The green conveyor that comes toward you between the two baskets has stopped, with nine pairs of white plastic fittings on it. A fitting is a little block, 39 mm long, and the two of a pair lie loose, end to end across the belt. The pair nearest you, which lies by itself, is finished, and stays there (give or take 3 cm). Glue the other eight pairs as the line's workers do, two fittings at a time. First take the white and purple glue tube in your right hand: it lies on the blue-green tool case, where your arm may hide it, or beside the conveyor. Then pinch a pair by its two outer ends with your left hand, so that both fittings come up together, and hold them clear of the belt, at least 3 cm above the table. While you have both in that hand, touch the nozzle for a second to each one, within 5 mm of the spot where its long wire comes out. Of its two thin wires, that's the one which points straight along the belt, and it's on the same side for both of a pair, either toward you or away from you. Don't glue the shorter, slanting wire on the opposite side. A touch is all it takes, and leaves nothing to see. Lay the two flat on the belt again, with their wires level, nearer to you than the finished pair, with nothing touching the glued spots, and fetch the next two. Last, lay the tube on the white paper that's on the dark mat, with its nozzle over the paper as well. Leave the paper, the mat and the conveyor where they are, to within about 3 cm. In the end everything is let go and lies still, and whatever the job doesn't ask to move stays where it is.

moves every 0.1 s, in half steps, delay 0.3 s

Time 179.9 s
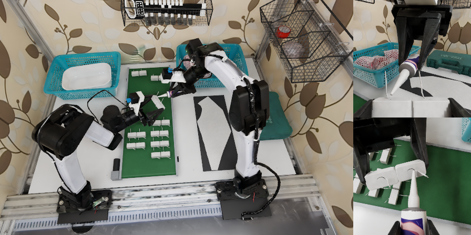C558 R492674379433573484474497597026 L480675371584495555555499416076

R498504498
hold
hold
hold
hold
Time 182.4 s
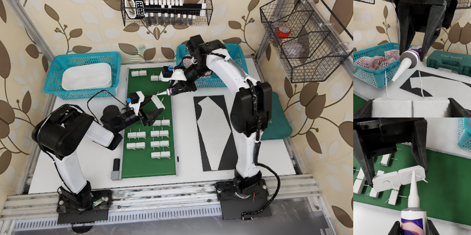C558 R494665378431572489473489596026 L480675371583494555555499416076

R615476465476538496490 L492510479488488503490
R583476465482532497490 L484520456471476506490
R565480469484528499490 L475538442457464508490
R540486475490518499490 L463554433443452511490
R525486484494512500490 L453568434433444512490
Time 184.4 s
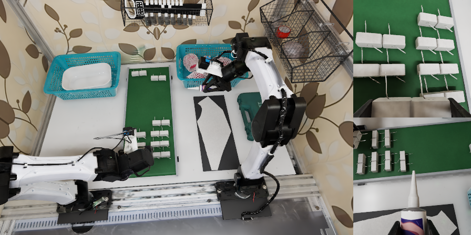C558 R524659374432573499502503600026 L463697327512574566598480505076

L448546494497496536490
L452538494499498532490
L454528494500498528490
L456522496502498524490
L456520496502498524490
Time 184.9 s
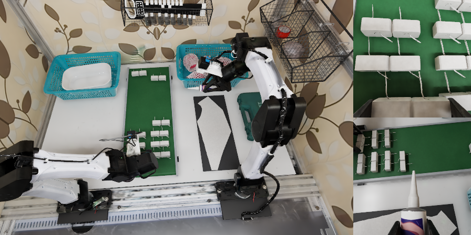C558 R524659374432573499502503600026 L460705326501578563599492507076

L456520496502498524490
L456520496500498524490
L462518495500498522490
L474512496501498514490
L486506499501500508490
L494502500
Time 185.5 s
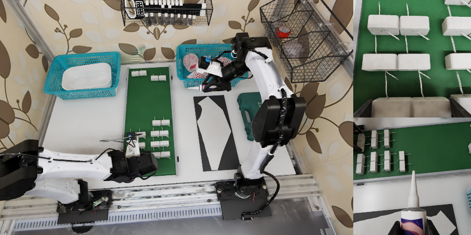C558 R524659374432573500502503600026 L457707326495578563600500508076

hold
hold
hold
hold
L502500500500500498519
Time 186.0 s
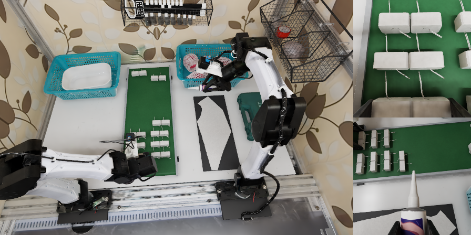C558 R524659374432573500502503600026 L455708326493577563600503508076

L502500500498500500519
L502500500498500500514
hold
hold
hold
L502486500501500490500
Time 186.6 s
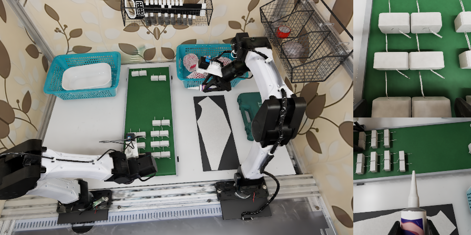C558 R524659374432573500502503600026 L455708326493577563600503508093

L504472500503500482500
L506444499509500467500
L504424498512500455500
L503414514514502451500
L504412528516500451500
L514440577512502471500
L526466619509504489500
L542484650506508502500
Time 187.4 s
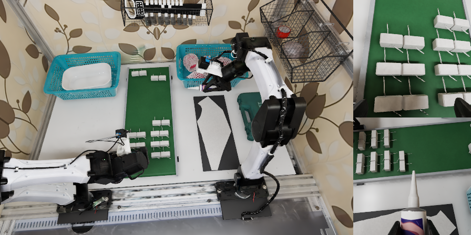C558 R524659374432573500502503600026 L456695327511571569597478508093

L563480662508516505500
L576462669512522499500
L576448675518520496500
L570452676518518499500
L562460676516516503500
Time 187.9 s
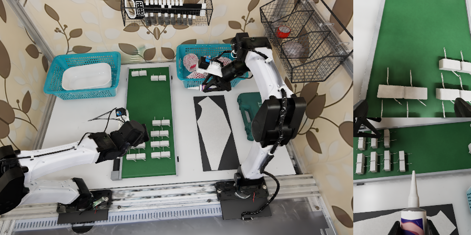C558 R524659374432573500502503600026 L456694354504572570597481514093

L554464673516516505500
L550466673513514507500
L546468670513512507500
L544474670511510509500
L539480664509510511500
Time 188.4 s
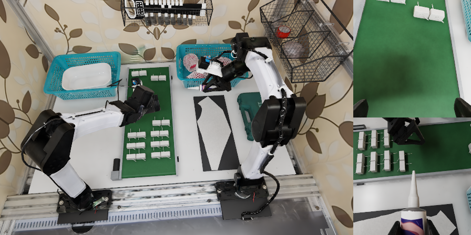C558 R524659374432573500502503600026 L464691386503568573598486510093

L533486661507508515500
L526506641501508514500
L522524620497508514500
L512544577491508511500
L508554547487506509500
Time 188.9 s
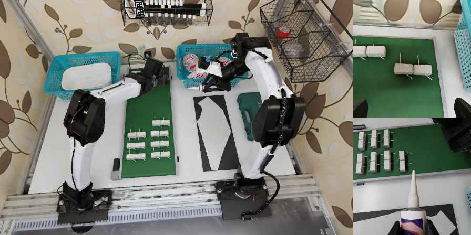C558 R524659374432573500502503600026 L472688425499562578599493507093

L504540518490506505500
L505518510496506500500
L503500506
L505492510502504496500
L505492510502504494500
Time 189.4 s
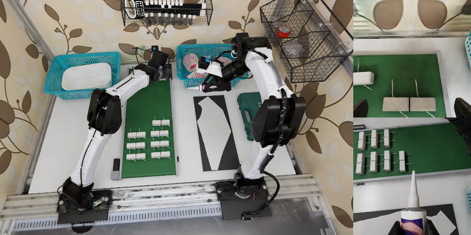C558 R524659374432573500502503600026 L473696435495566575600500506093

L505490510502504494500
L505490510504502494500
L505490510504502496500
L505492508
L505494506
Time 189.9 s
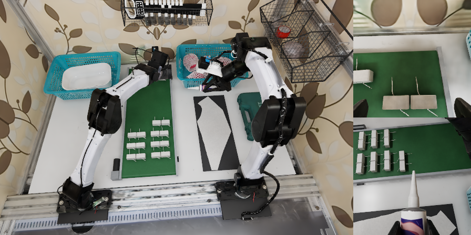C558 R524659374432573500502503600026 L473696435497568574600500505093

L504500504
L500504500
L500504500
hold
L500504498
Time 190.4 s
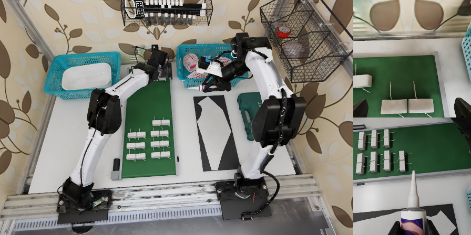C558 R524659374432573500502503600026 L474695436498566575600498504093

L500504498
L500504498
L500504498
L498504498
L498504498
L498520500498498502500
L496536500496498504500
L494548500494496503500
L492550499492496503500
L492534499494496503500
L494520501
L494510501
L494504501500496500500
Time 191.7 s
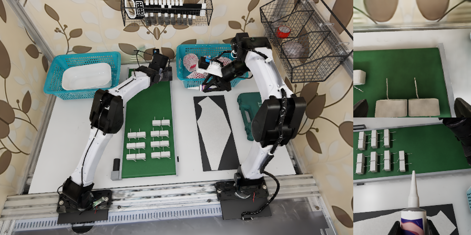C558 R524659374432573500502503600026 L474703436497569573600500504093

L494506501498496502500
L494514500
L492518499
L492514497
L492508497
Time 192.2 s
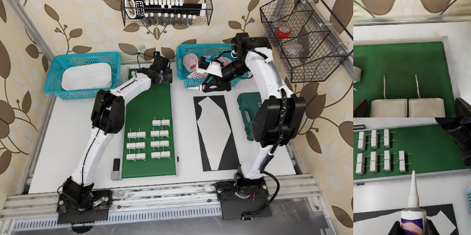C558 R524659374432573500502503600026 L474706436496570572600501504093

L492506497
L492508497
L492508497
L492508497
L492506497
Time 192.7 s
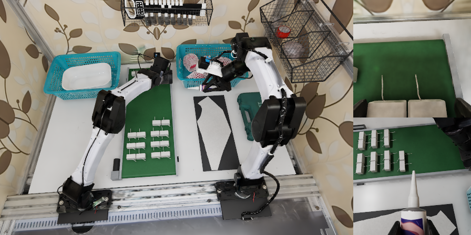C558 R524659374432573500502503600026 L474707436496570571600502504093

L492506497
L494504498
hold
L498496502
L500494502
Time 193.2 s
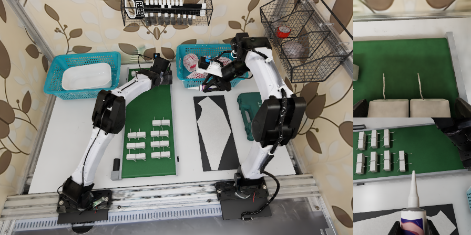C558 R524659374432573500502503600026 L473709435495570571600502505093

L500494502
L500494502
L502494502
L502494502
L502494502
L502494500
L502494500
L502494500
L502494500
L502494500
L502494500
L500494500
L502494500
L502494498
L502494500
L500496500
L500494500
L500496500
L500496500
L500496500
L500496500
L500496500
L500496500500500500467
L500496500500500500467
L500496500500500500483
L502496500500500500485
L502494500500500500485
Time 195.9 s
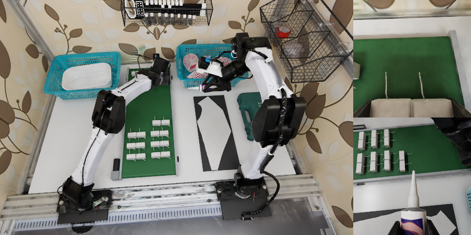C558 R524659374432573500502503600026 L473709435494571570600503506076

L502494500500500500485
L502474502504500498490
L504454504506502497490
L504420504513502493490
L505386506519502490490
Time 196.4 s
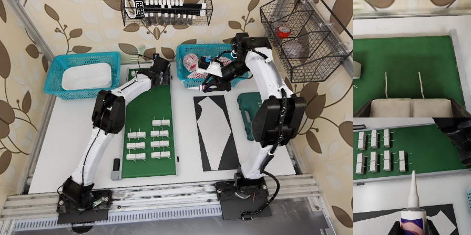C558 R524659374432573500502503600026 L473709435494571570600503506076

L507360483529512484490
L509360459536522481490
L515396417542542479490
L532416402552556474490
L541436389558566473490
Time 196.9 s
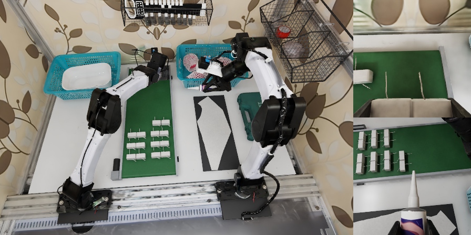C558 R524659374432573500502503600026 L472696433497567575600499504076

L549434390563572469490
L553420388567576467490
L554406382571578466490
L551400374573578466490
L543400369573576466490
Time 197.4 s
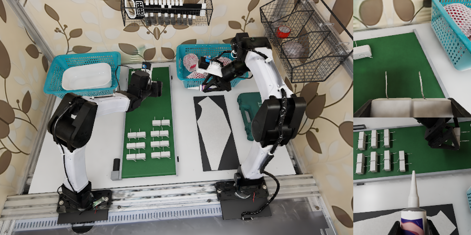C558 R524659374432573500502503600026 L471692408528551582596490474076

R485500493500494500490 L537408369571572470490
R469500485500488500490 L533412368567570471490
R436502469502478500490 L527418388558558475490
R409502454504468500490 L522428405550548478490
R399510458512466503490 L515448437537534485490
